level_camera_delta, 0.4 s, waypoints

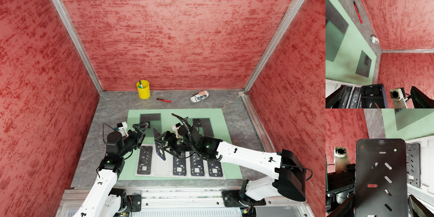R -17 681 304, -82 52 25, 49 85 -17, 74. L -104 674 377, 59 26 77, 24 -96 14, 94. Camera 883, -1 79 61, 100 2 0

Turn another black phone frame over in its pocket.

R509590487523504420493 L500490503505501502501
